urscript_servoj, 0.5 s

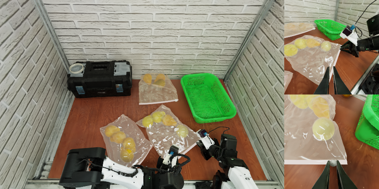R joints -8 40 8 -15 -26 -36, 219 -261 48, 66 35 -66, 57 -81 13, 16. L joints -91 98 48 15 -53 -35, 125 -103 136, 78 -51 -35, -51 -85 11, 8. Camera -126 51 887, 63 0 -77, 1 -100 0
servoj([-0.1326, 0.6964, 0.1369, -0.2617, -0.4572, -0.6261]) # right
rq_move(211) # right
servoj([-1.5899, 1.7094, 0.8390, 0.2646, -0.9225, -0.6152]) # left
rq_move(233) # left

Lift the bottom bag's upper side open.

servoj([-0.1256, 0.7020, 0.1377, -0.2935, -0.4435, -0.6266]) # right
rq_move(255) # right
servoj([-1.6277, 2.1107, 1.2174, -0.0432, -1.1469, -0.8690]) # left
rq_move(255) # left
